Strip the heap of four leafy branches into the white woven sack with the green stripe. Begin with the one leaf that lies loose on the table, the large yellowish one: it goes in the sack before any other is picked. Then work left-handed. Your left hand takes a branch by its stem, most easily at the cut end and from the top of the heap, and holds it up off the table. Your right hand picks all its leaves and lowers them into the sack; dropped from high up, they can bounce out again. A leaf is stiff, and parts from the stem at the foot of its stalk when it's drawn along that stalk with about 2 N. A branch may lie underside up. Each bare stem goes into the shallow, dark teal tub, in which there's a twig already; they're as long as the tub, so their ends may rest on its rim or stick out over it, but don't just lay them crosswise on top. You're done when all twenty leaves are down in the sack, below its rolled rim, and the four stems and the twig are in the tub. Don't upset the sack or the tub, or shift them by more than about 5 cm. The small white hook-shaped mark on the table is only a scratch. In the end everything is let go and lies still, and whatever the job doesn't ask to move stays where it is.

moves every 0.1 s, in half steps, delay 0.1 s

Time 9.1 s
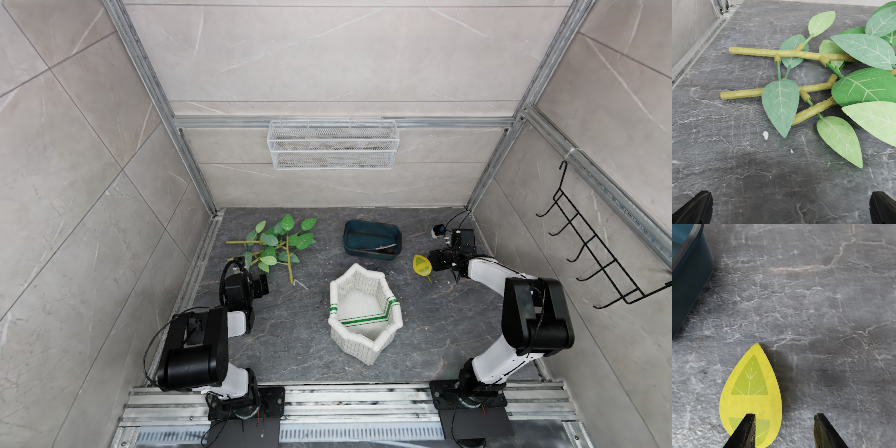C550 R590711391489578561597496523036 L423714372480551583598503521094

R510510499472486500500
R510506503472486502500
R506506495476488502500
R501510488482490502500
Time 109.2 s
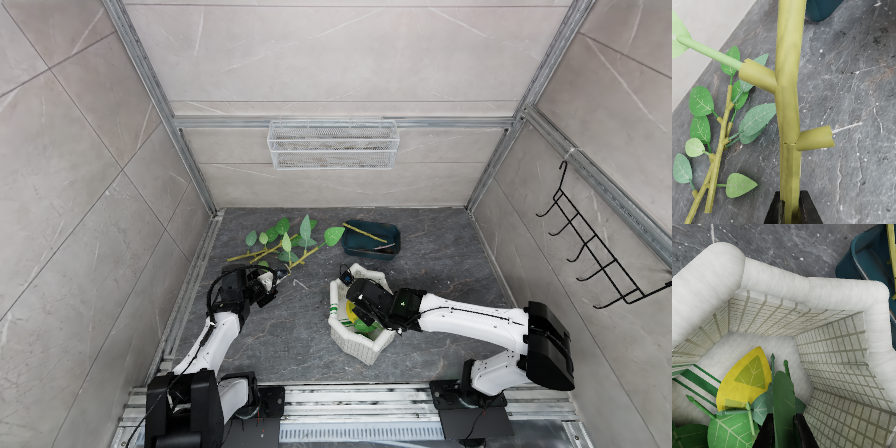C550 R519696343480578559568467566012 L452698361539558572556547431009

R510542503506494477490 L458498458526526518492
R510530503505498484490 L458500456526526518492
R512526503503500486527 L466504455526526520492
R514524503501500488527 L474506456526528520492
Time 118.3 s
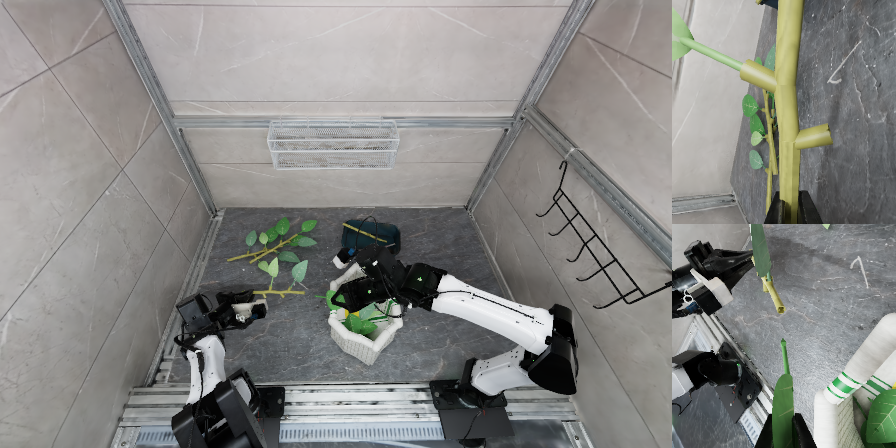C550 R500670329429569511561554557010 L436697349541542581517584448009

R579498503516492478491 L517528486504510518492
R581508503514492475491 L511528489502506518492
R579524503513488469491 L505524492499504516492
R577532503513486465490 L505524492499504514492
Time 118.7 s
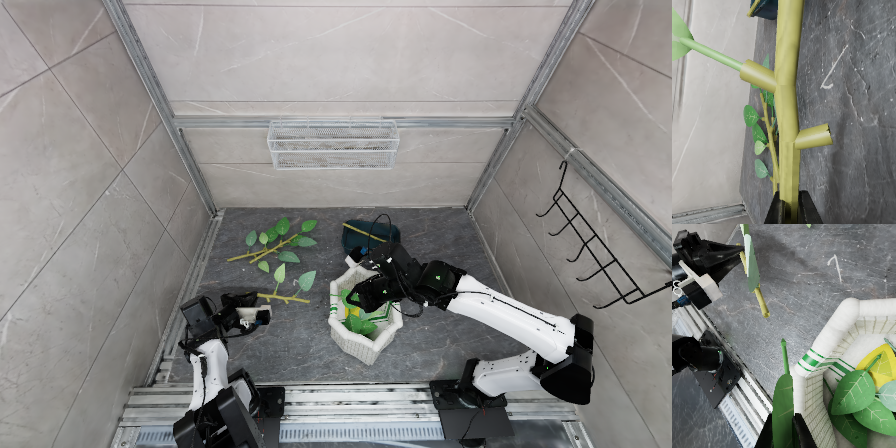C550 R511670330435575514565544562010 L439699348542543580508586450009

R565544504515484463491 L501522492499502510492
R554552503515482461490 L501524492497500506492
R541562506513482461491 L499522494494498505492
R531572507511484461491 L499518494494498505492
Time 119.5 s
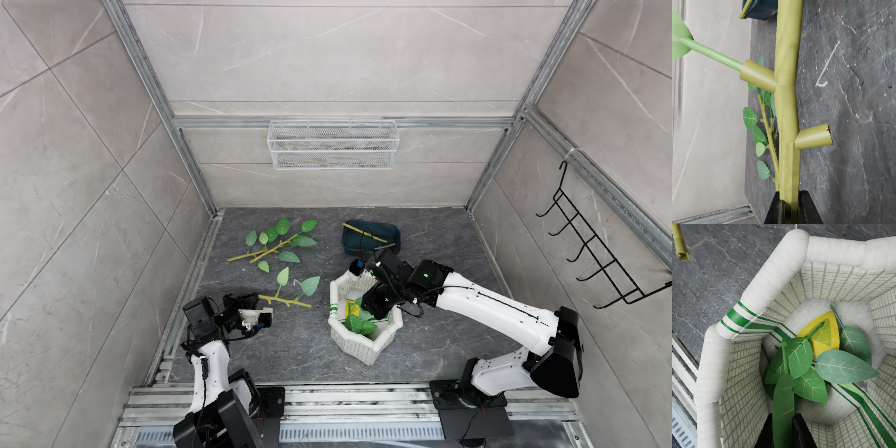C550 R520686331459590515565518574010 L439700347541544580503587450009

R509572507507484465491 L500508496
R509572507505484465491 L500504498
R511562507506486471490
R510550505504488476491
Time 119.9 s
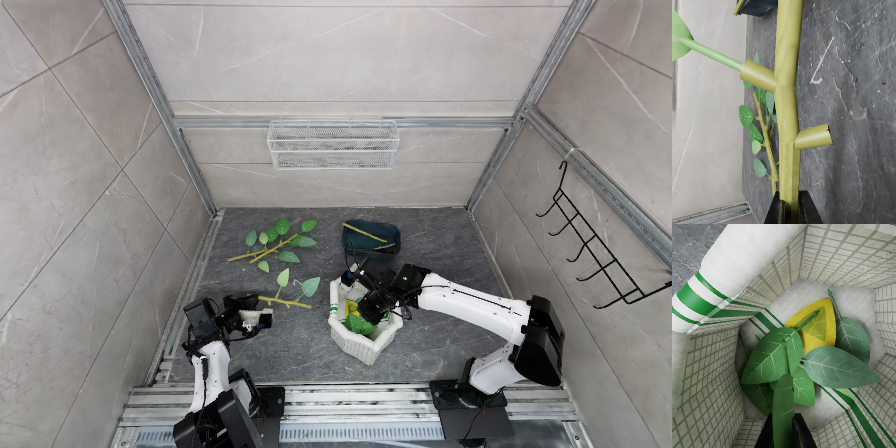C550 R520697332474596514561505579010 L439701347540545580503586449009

R510532503505492484491
R508520503503494488490
R508512501501496492529
R508510499499496492529
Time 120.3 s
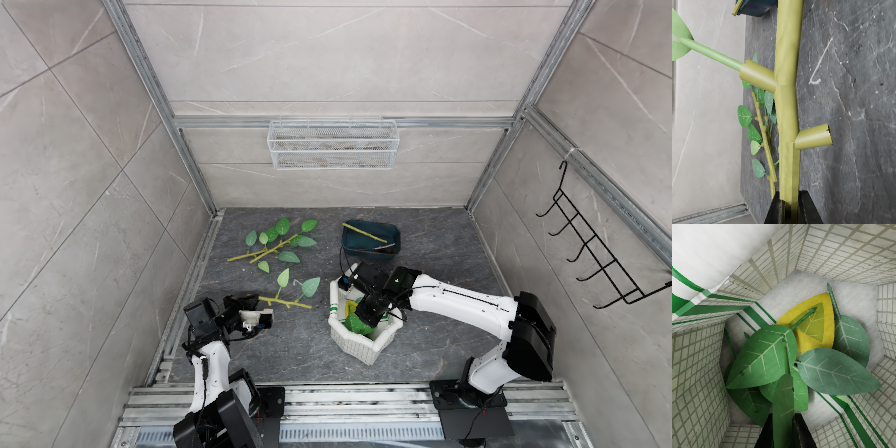C550 R520700332478596515559501581015 L439702347540546579503586449009

R491484507494500503522
R475460516489504513500
R470452519487506515500
R461442517484508522500
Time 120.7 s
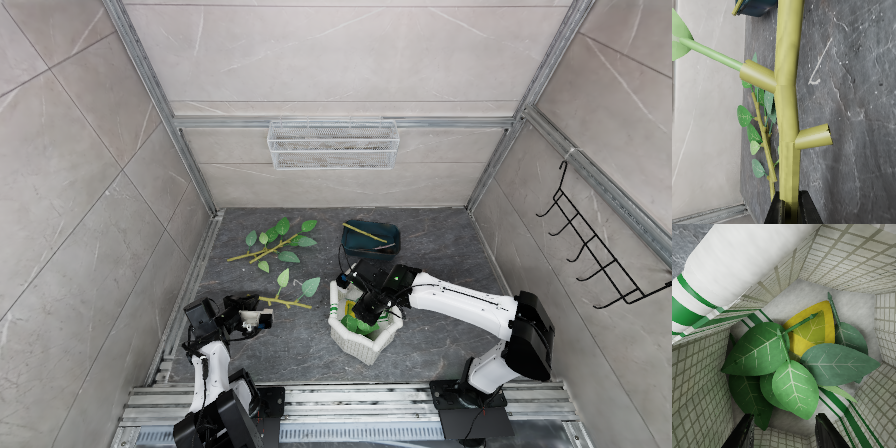C550 R516695335472595515559504581037 L439702347540546579503586449009

R463442511480510522500
R457438508476510524500
R453434508476512524500
R451432508474512526500
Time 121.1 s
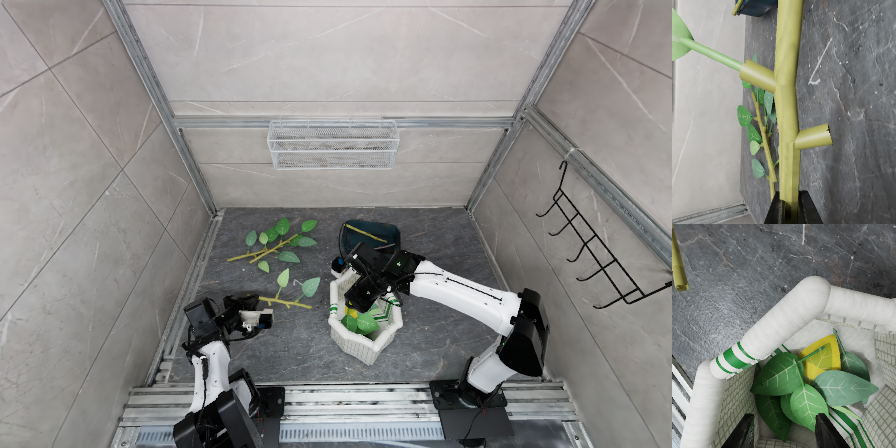C550 R509684338459591511561517578037 L439702347540546579503586449009

R451434508474512526500
R468456503478508518500
R466458505478508518500
R464460507477508516500
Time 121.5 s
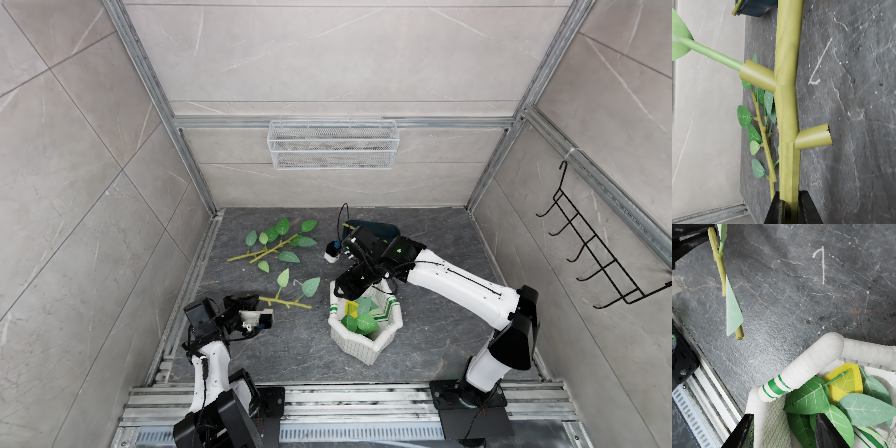C550 R502675339449585507561531573037 L439702347540546579503586449009

R459456514479510518500
R463460513481508518500
R475470508483506514500
R479478510483506512500
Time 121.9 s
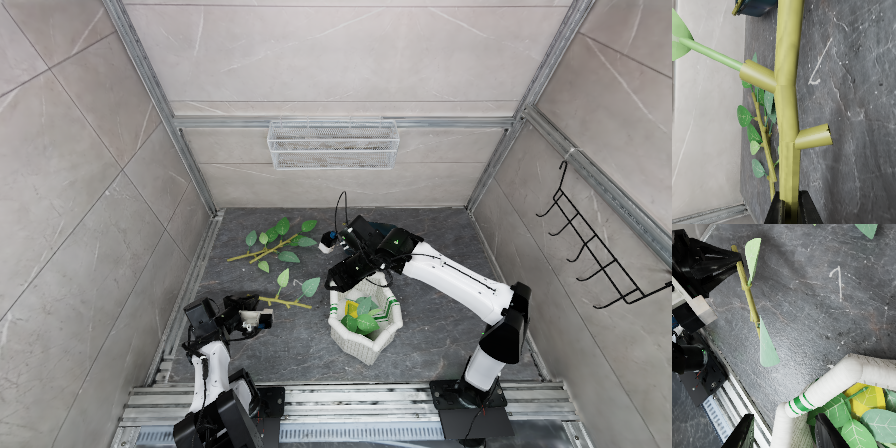C550 R495668341441581504560540569037 L439702347540546579503586449009

R479484514485506509500
R481488514487504507500
R483490514489504507500
R485490511491502507500
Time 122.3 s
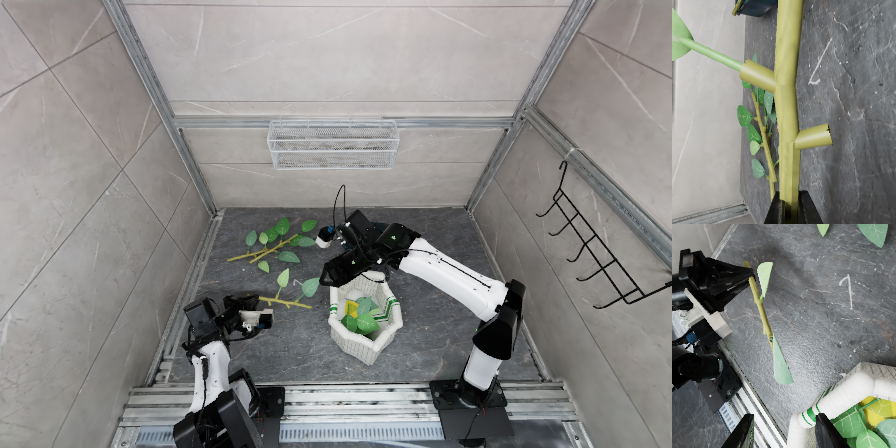C550 R493667343438579502560545566037 L439702347540546579503586449009

R485488511491502507500
R483486514491502507500
R487490513493502507500
R493494511492502505500
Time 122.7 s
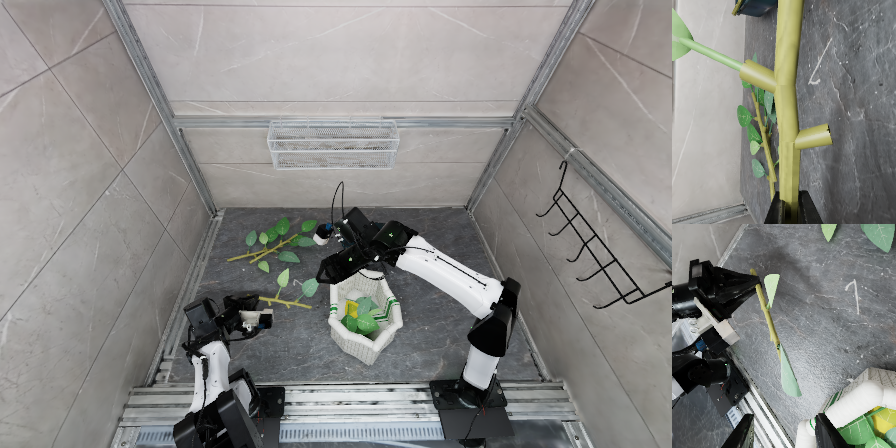C550 R490665344436577501559548564037 L439702347540546579503586449009

R497496508494502503500
R497496508
R497498508
R497498508
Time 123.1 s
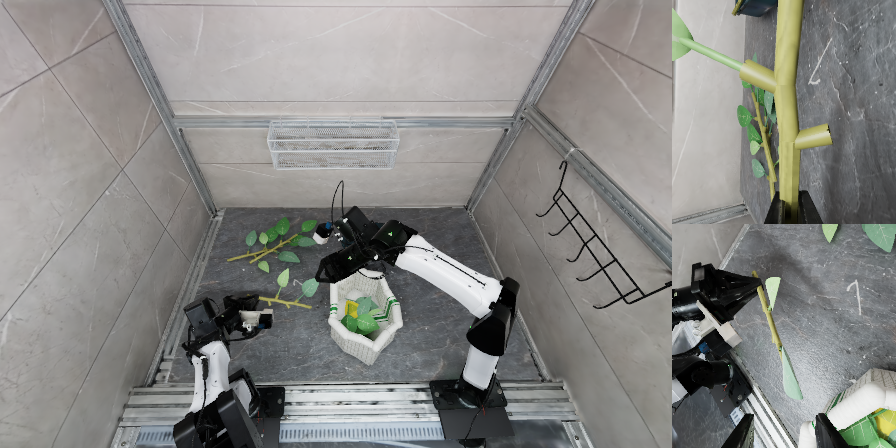C550 R490665344436576501559550563037 L439702347540546579503586449009

R499498506
hold
hold
hold
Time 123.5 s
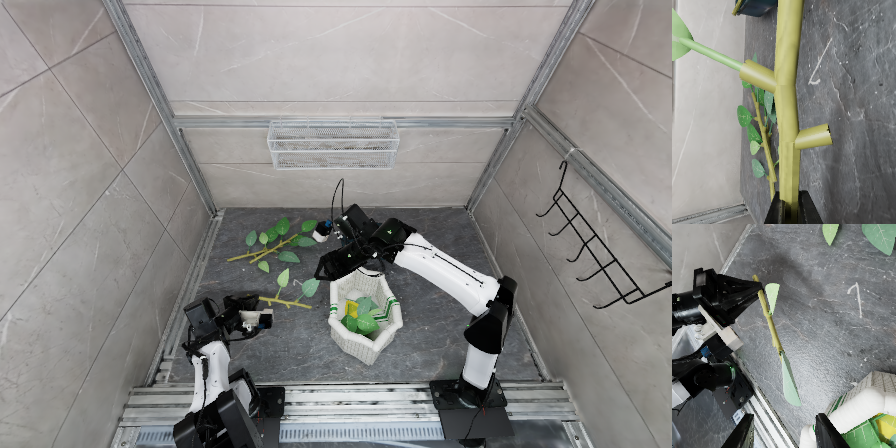C550 R489665345435576500559551563037 L439702347540546579503586449009

hold
hold
hold
hold
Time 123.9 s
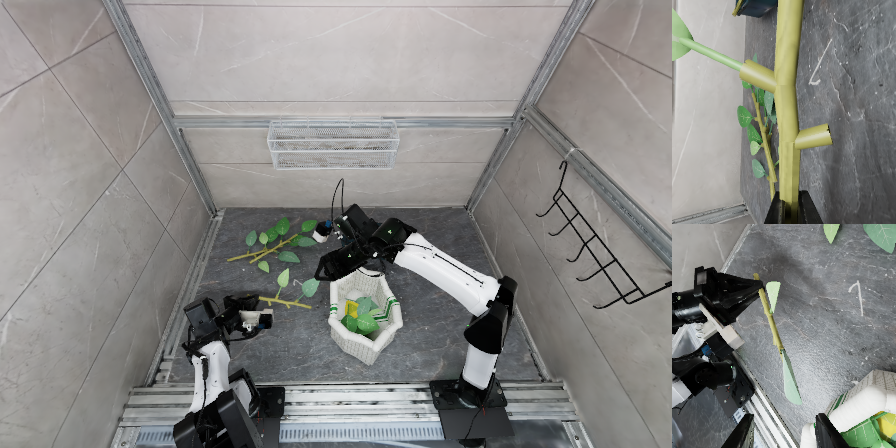C550 R490665345435576500559551562037 L439702347541546579503586449009

R496516502496492496500
R490532503491484493500
R482548498489478489500
R477558488487474487500
R476554478491478491500
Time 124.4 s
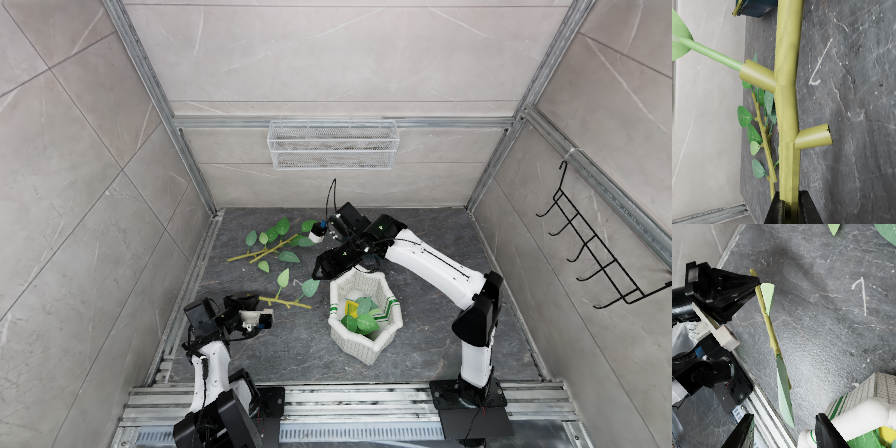C550 R486671347439578491558552563037 L439702347541546579503586449009

R474546474496484496500
R476536474500488498500
R474536474500490500500
R474534478500492500500
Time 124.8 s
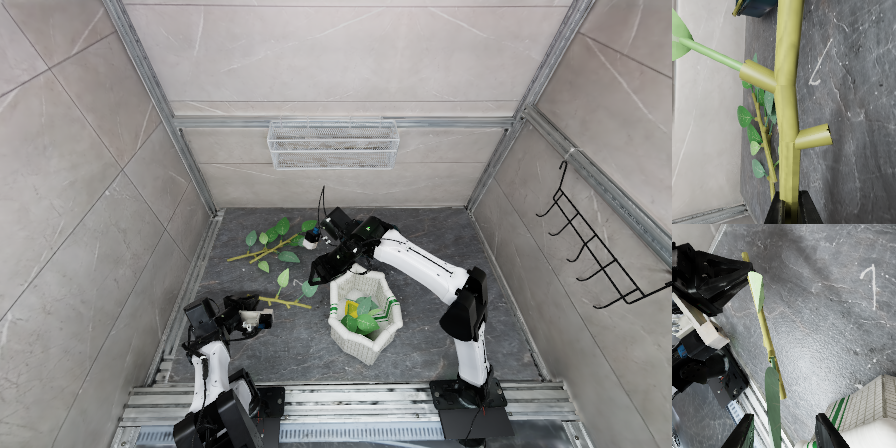C550 R484675346441579487557552564037 L439702347541546579503586449009

R478534484
R485526487500496500462
R489518489500496500462
R493516489500496500484
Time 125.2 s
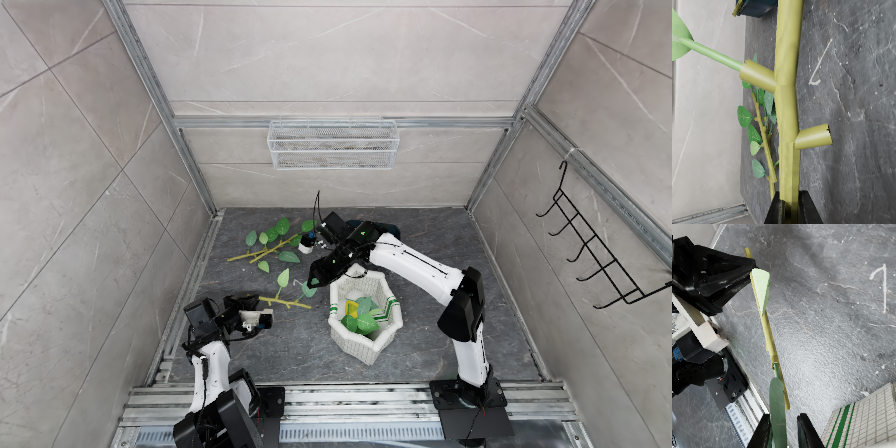C550 R482678344440579486554554565008 L439702347540546579503586449009

R497518492502498498493
R497518492502498498493
R497518492502498498493
R504494496506500495493 L502496500
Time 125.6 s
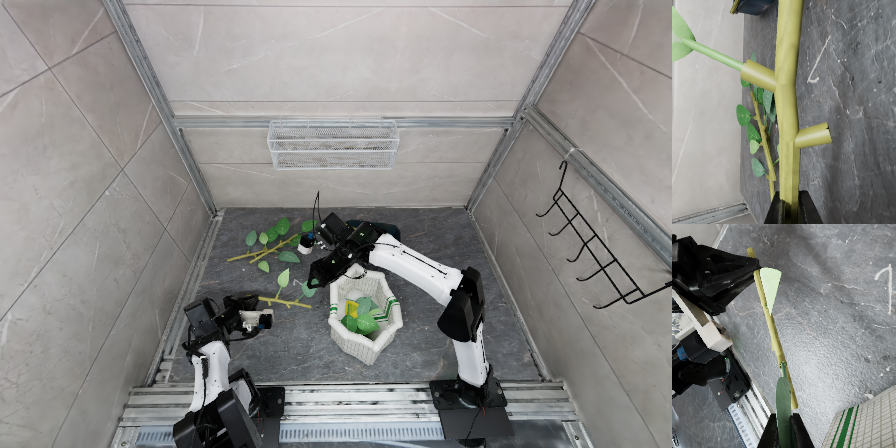C550 R481679344440578486554554565008 L438702347539547579502586448009

R512470497507502493493 L506496499
R518456498509504491493 L506494499501502494492
R520446502511504491493 L504496500
R521450508509506493493
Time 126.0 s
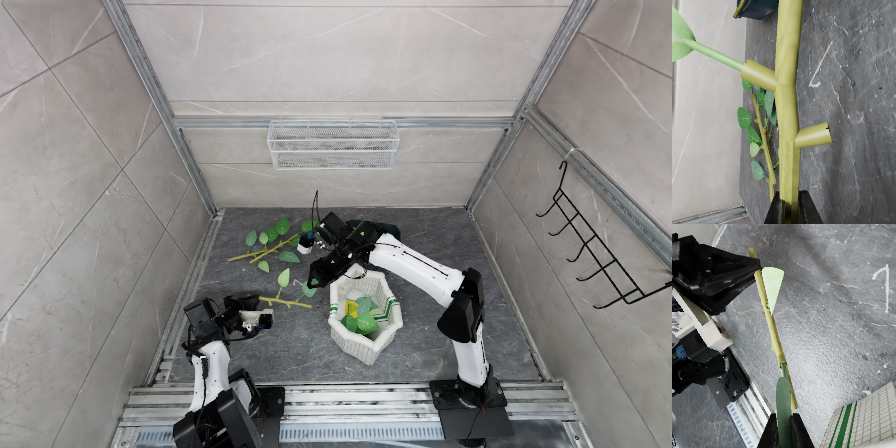C550 R482675343442580488556550566008 L440701347543544579506586449009

R521454514510506495493 L492506503501498508492
R515464511508504497493 L488508503499496510492
R513470511506504499493 L486510503499494510492
R513484507 L490506501499496508492
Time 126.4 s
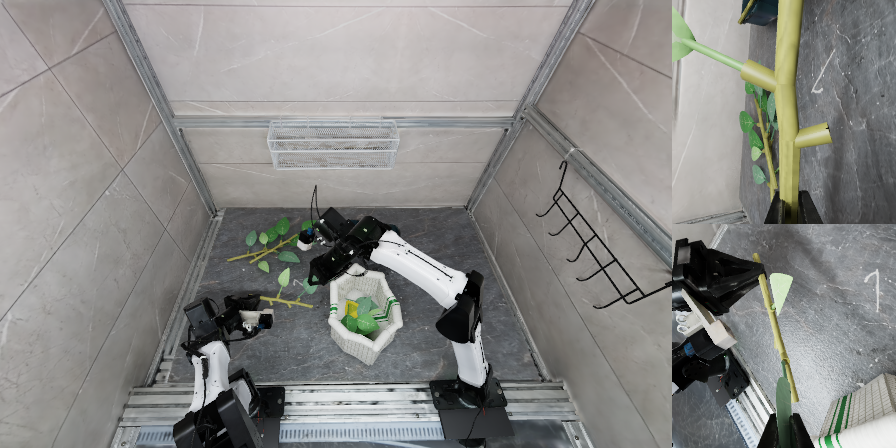C550 R483671343443582491557547567008 L440701347542544579505586449009

R513490507 L494504501
R511490507
R509488507
R507488507
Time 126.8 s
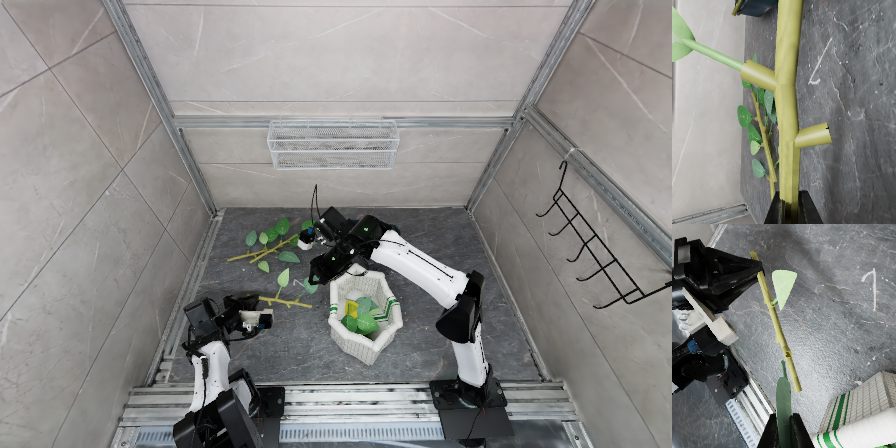C550 R483671343444582491558547567008 L439702347540546579503586449009

R505490508
R504498504
hold
hold
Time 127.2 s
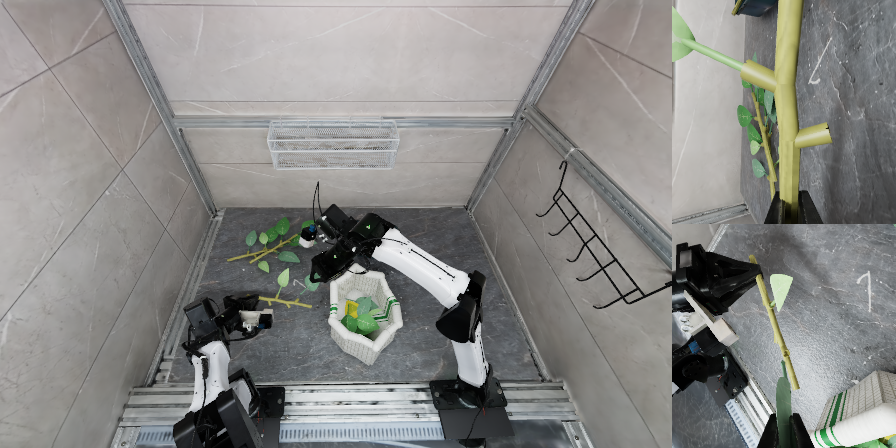C550 R484669344444582492558546567008 L439702347540546579503586449009

hold
R522492498506500497493
R542484496514502495493
R562476493519502492493
R570460492524502496493
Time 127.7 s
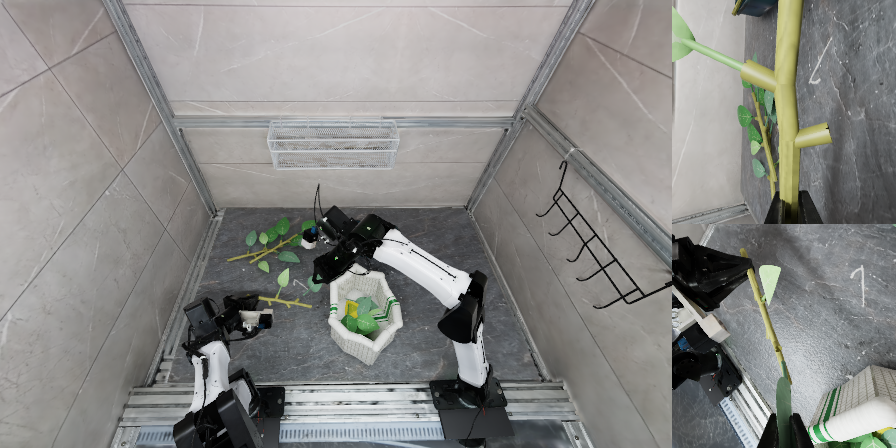C550 R488671344447585495561542567008 L439702347540546579503586449009

R572452494526502498493
R572460496526502496493
R572476498525504492493
R572486496527502490493
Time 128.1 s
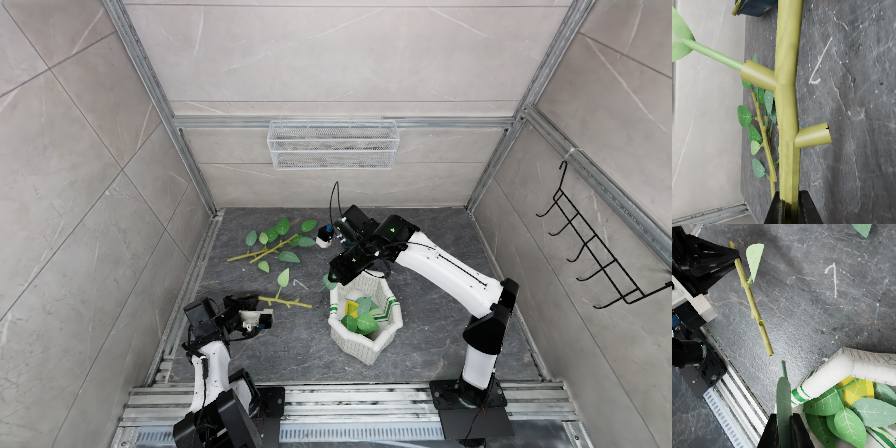C550 R499665342449586505562533571008 L439702347540546579503586449009

R570500496529502487493 L516484497501512492492
R568504500531504487493 L528468494503524484492
R556518503533504487493 L547458490502536482492
R545528506533502489493 L559454487505540484492
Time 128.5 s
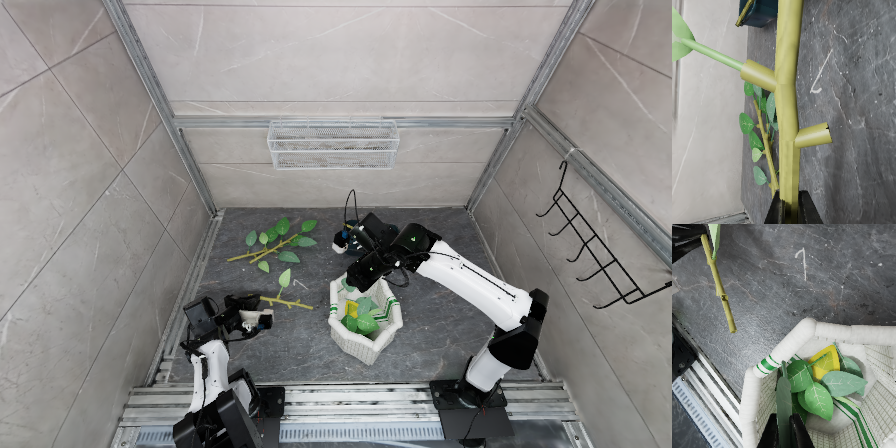C550 R511667340457589515566519573008 L441698347548543577503586450009

R531542507533502489493 L572468478501540486492
R519546508533500489493 L580476471499540488492
R507548509531500491493 L578476469501536490492
R503546512532502493493 L572474472501532494492
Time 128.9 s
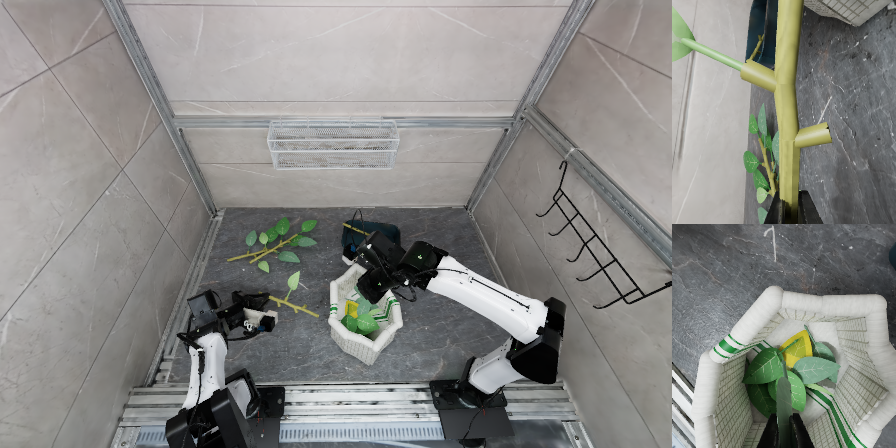C550 R518677339466591525567504574008 L452695344564540566498586449009

R499546514530502493493 L570476472502530496492
R499544512530502493493 L570476472500530496492
R497544512528502496493 L566478470497528494492
R497546512528502496493 L562478470495526494492
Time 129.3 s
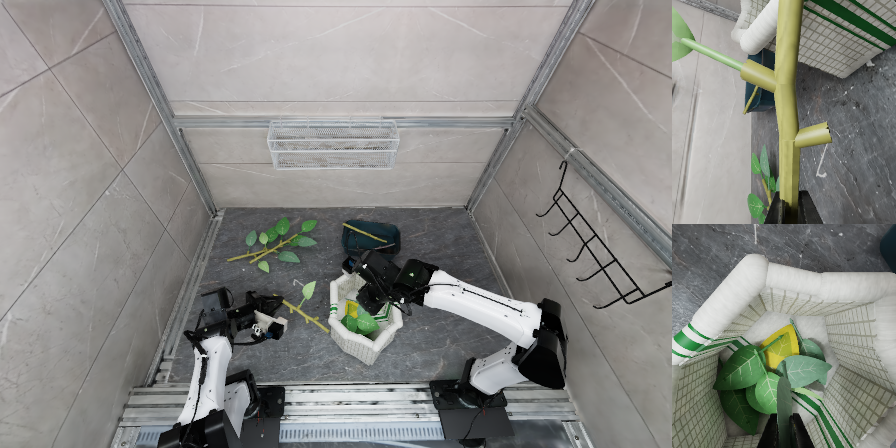C550 R520688339474590534567492574008 L463692339574539555490587452009

R497546512528502496493 L562478470496526496492
R497544512528502494493 L559476469496526496492
R497536510526502496493 L552478473494522497492
R495528510522502498493 L542482476494518499492
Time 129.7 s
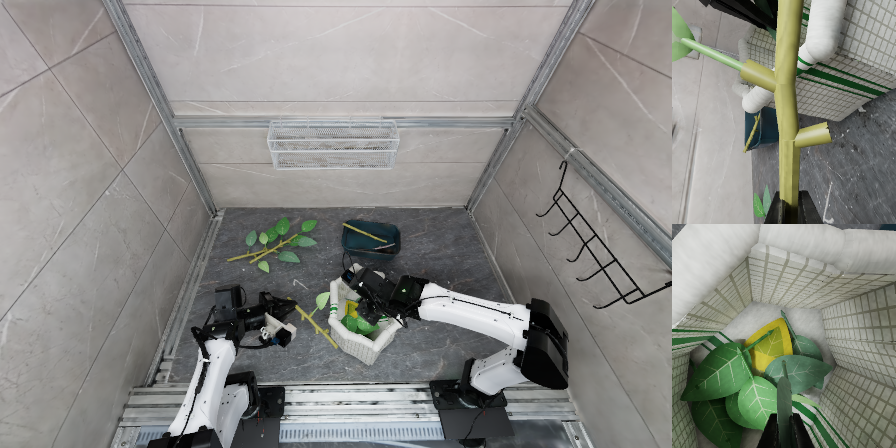C550 R522698339479589541566481573008 L473689334582538542483587454009

R493514511516502501493 L533486483494514499492
R493502511512502501493 L527488486494510499492
R493496509510502501531 L519490492494506501492
R494498505508502501531 L516492495496506500492
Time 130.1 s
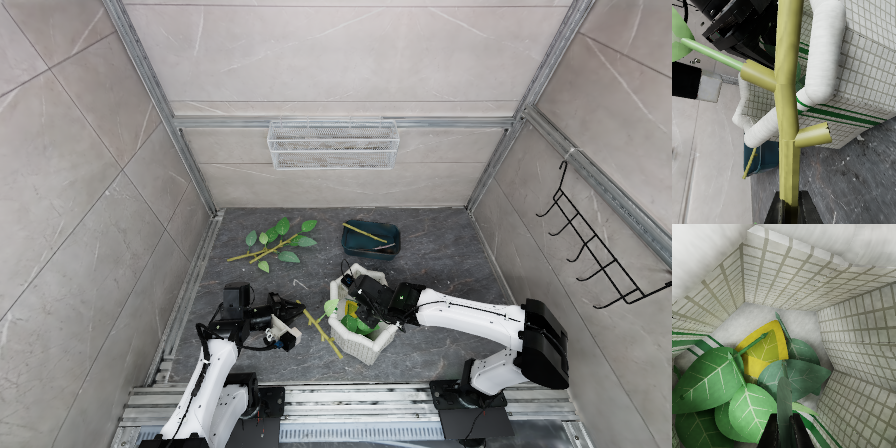C550 R522699340480587545566478572011 L478688331586538535481587454009

R490470497501508512522 L510492499
R483440491494512523500 L508494499
R481412486487518531500 L504494502
R478392482483520540500 L502496504
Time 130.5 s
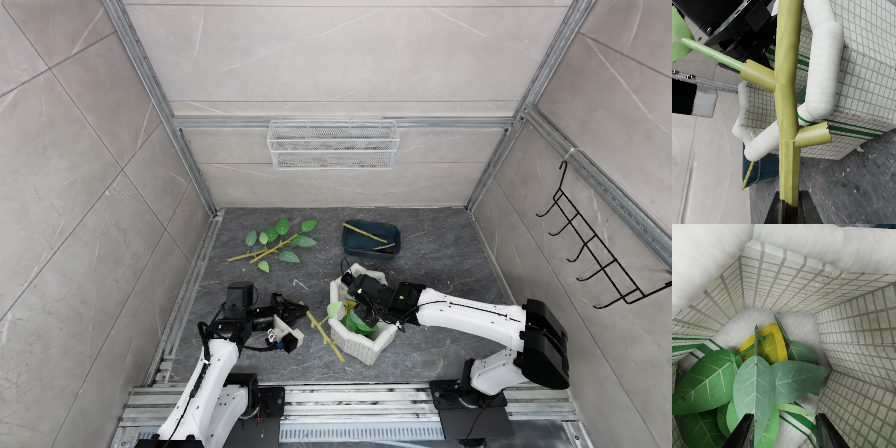C550 R520696340478586545569481570037 L480687330587537532480586454009

R486410479483518534500 L499498506
R494422474481516532500 L499498506
R496424472477516530500 L499498508
R496432476478516528500 L499498508
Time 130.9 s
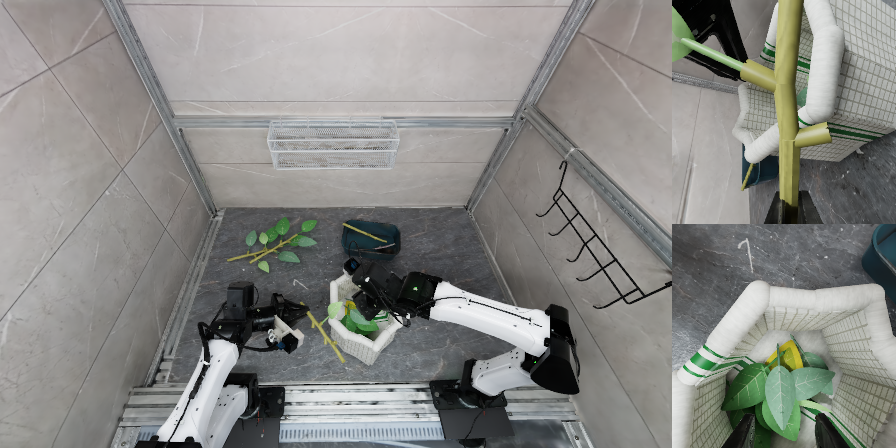C550 R517683338467584542575497566037 L480687330587538531480586453009

R494418478479518532500 L499498506
R494414476477518534500 L499496506
R494422478479516530500 L498496504
R490418475477518532500
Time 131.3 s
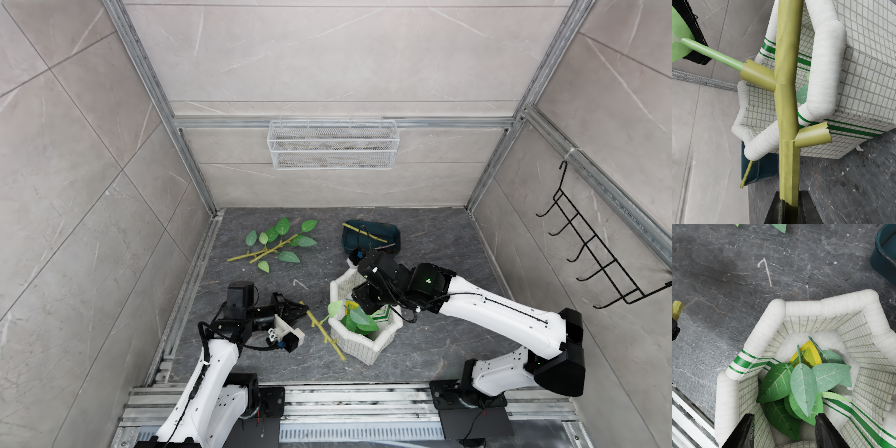C550 R515671335458583538579513560037 L480687330586538532480586453009

R487420469475518532500
R487430471478516528500
R481442466476516526500
R479456464476514522500
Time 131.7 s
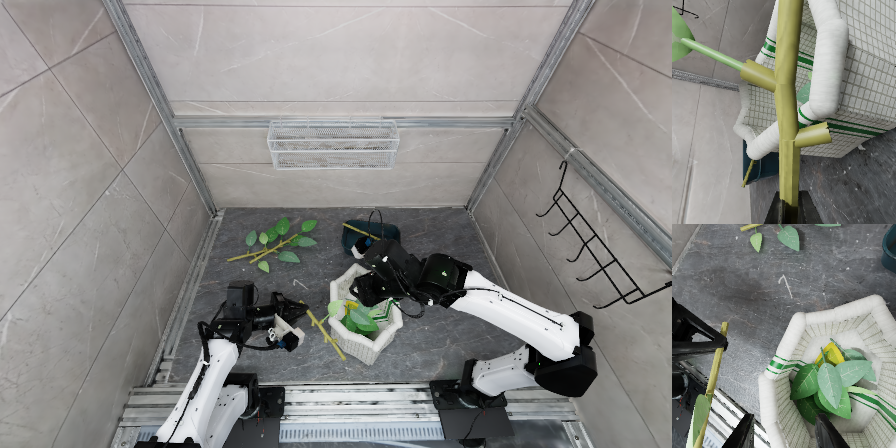C550 R513660333450579535581529551037 L480686330586538533479586453009

R475462462478512520500
R475470468481510516500
R476484474483508512500
R476494476483508510500
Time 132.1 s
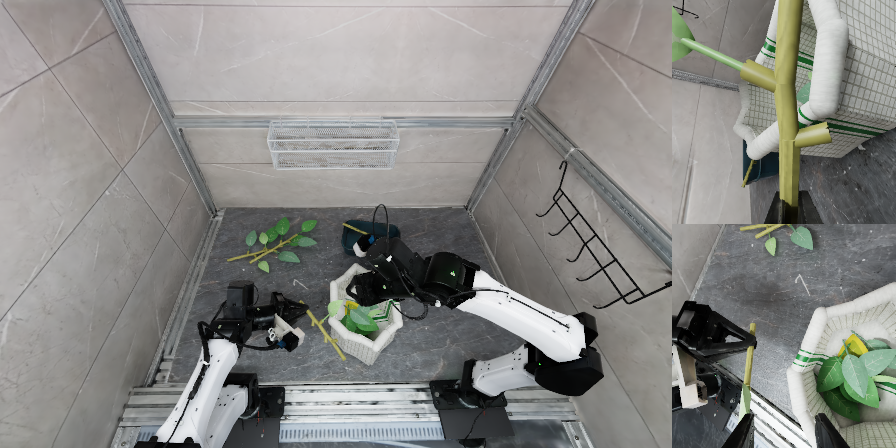C550 R510654329445577531581540543037 L480686330586538533479586453009

R478498478485506509500
R478496478487506509500
R478492480489504509500
R476494482489504509500
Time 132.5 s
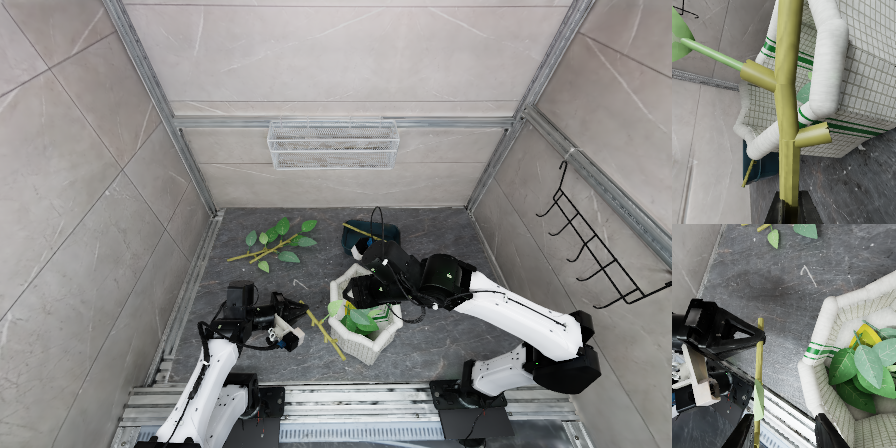C550 R508655326444578529581544538037 L480686330586538533479586453009

R477492484491504509500
R481490488493502509500
R483488491495502508500
R486488495497500508500
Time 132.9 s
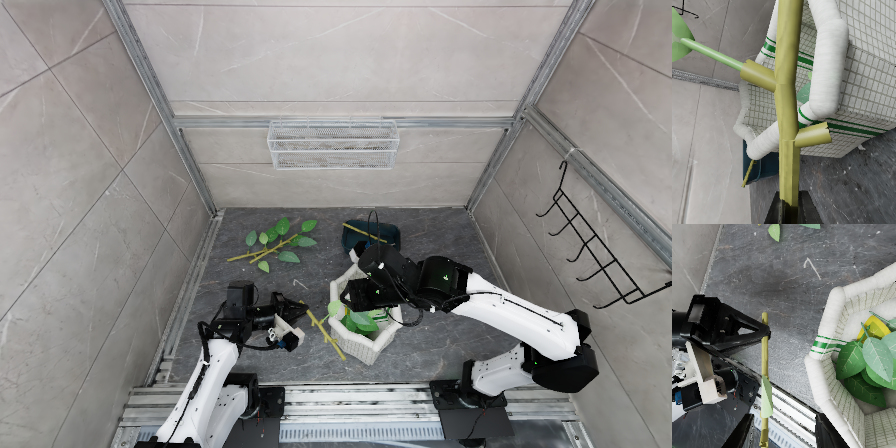C550 R507656325444579527582546535037 L480686330586538533479586453009

R488488495499500508500
R488488495499500508500
R488486495499500508500
R488488497499500506500
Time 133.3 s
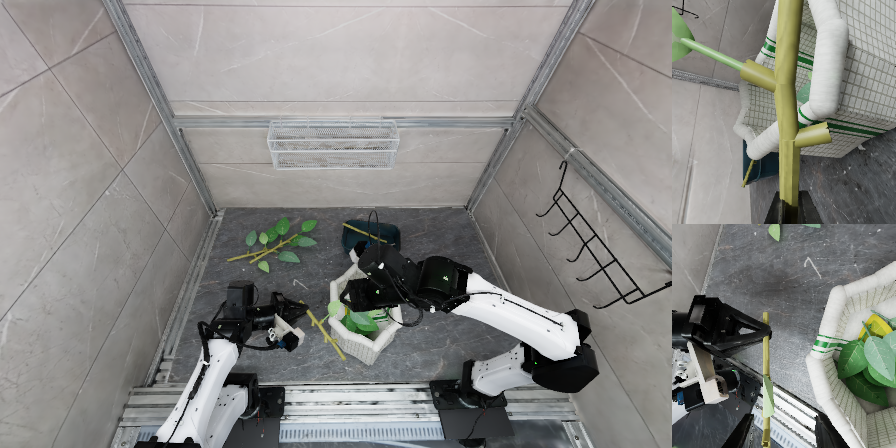C550 R506656324444578527581547535037 L480686330586538533479586453009

R490488499
R492492501
R496498500
hold
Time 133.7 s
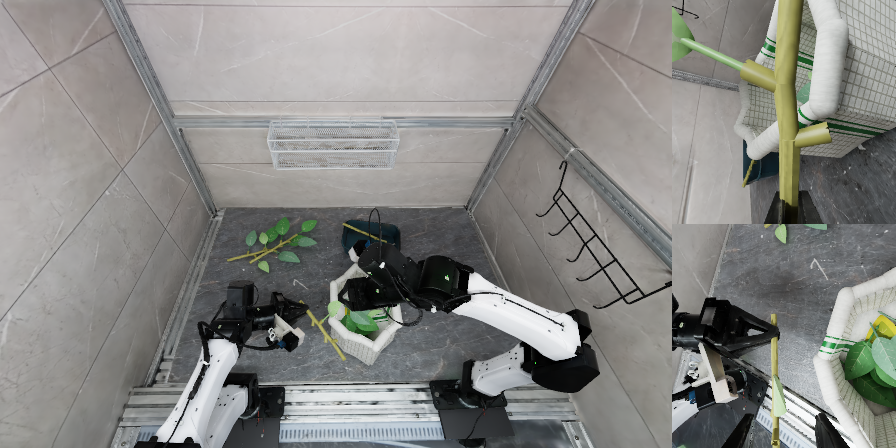C550 R505654324442577526580549534037 L480686330586538533479586453009

hold
hold
R496510498494492497500
R490518495488484495500
R483528493481478492500
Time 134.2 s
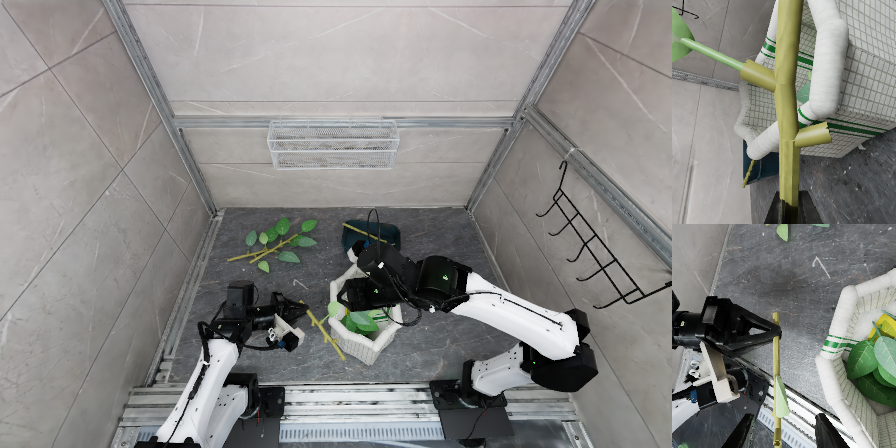C550 R504655323441577524580549535037 L480686330586538533479586454009

R483538491477474490500
R485544489483478489500
R487546485487482491500
R491540485493488495500
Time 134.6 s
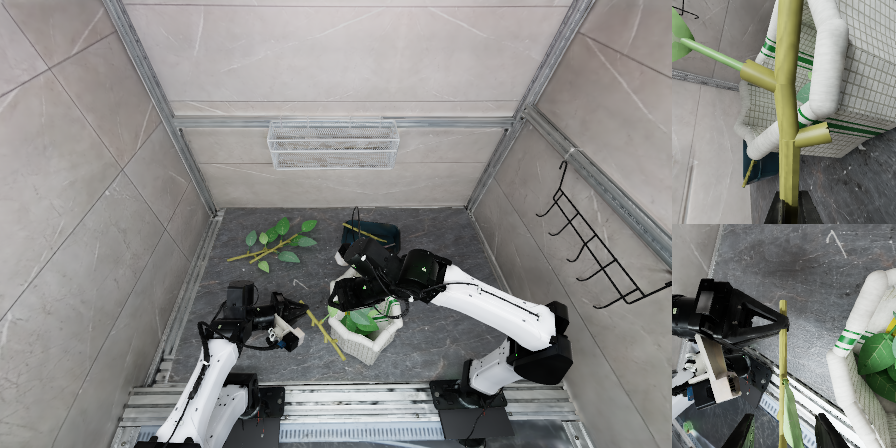C550 R499660323442581511578550538037 L480686330586538533479586454009

R491540489496492496500
R493538493498496496500
R493530495
R495522494500498496462
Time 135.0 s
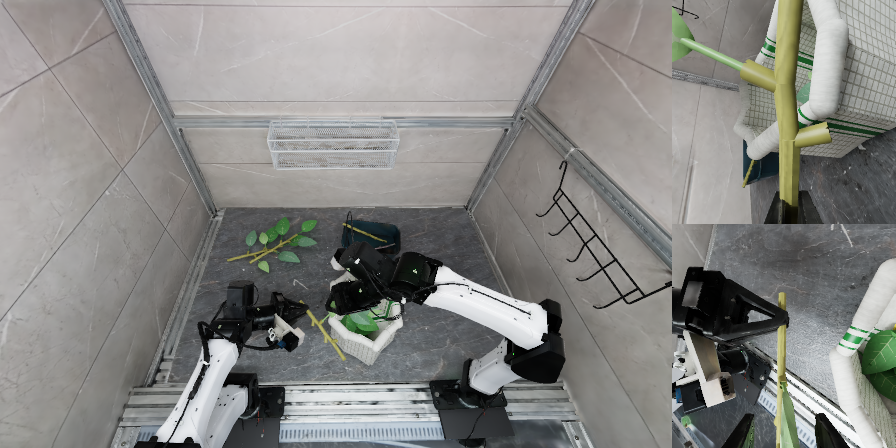C550 R497664322442581509577551538037 L480686330586538533479586454009

R500518498500498496462
R504518498500498496484
R502516498498498496493
R502516498498498496493
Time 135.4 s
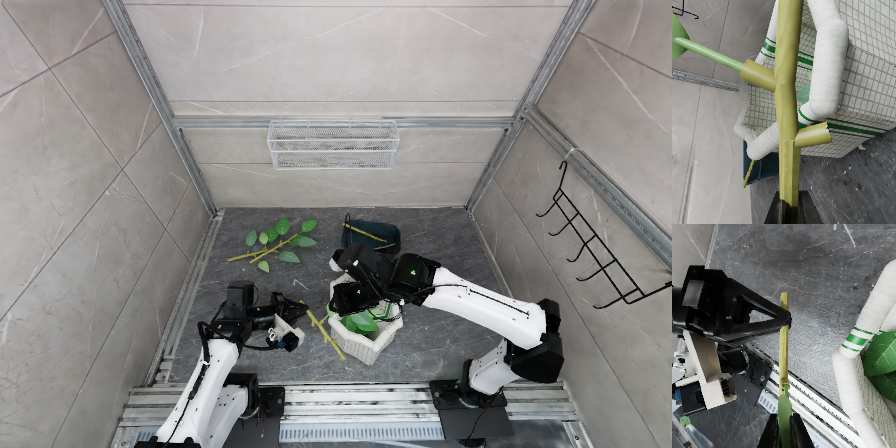C550 R497664322442581509577551539008 L480686330586538533479586454009

R502516498498498496493
R508498501501500494493
R512476505505502493493
R515462507507502493493
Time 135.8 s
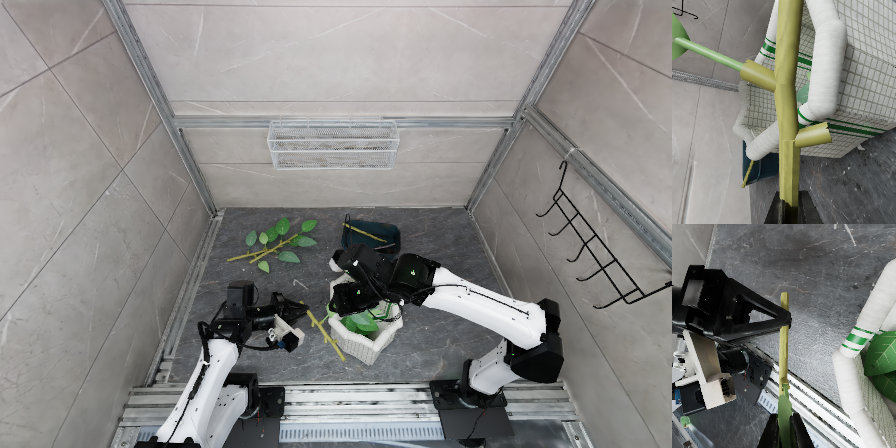C550 R497664322443582508577550539008 L480686330586538532479586453009

R519450508509502493493
R521444510512504495493
R523444512512504497493 L498510502
R523452512512504499493 L496516500
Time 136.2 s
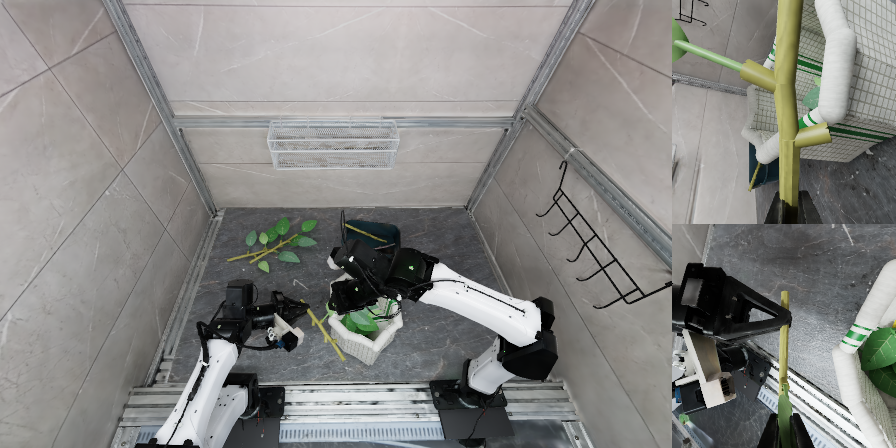C550 R497661322446583508579548539008 L481684330588536532481587455009

R521460510510504501493 L496518500496498504492
R519476506508502497493 L498516498
R520484504506502497493 L500510498
R518482504506502497493 L500506498
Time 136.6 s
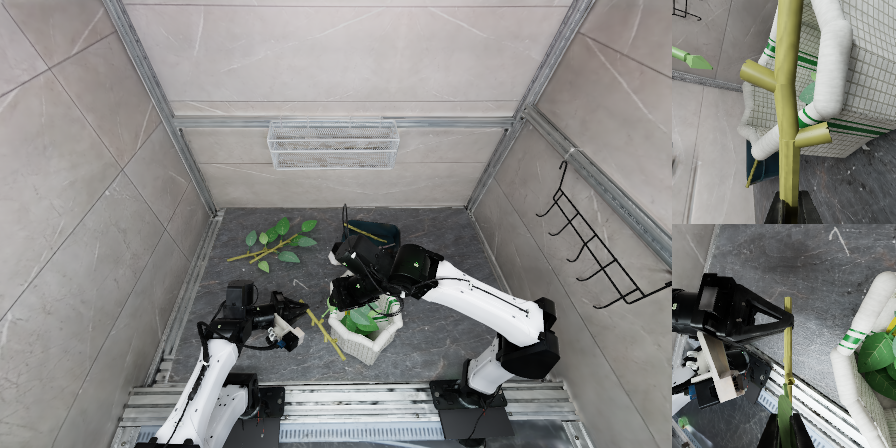C550 R497658323445583511579547540008 L480686331586538533479586454009

R518484504
R516484503
R512486501
R508490499
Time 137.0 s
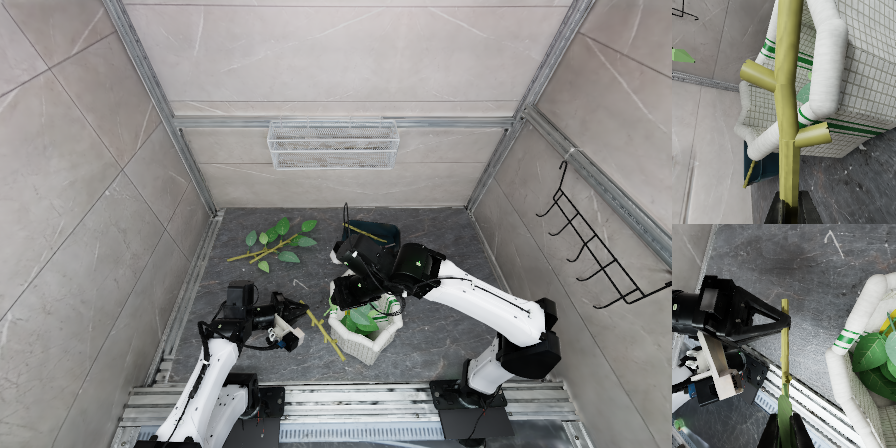C550 R499657323447584513580545540008 L480686330586538532479586454009

R506490499
R504490500
R500494500 L502498498
L502498498
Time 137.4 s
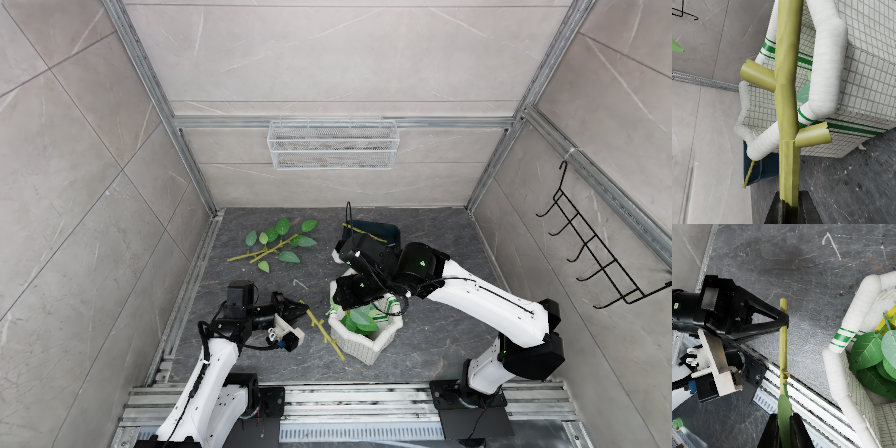C550 R500655323446583514580545540008 L480686330586538532479586454009

L502498498
L502498498
L502496498
R519520512499494494493 L502496498
R538538525501486488493
R557554533502480482493
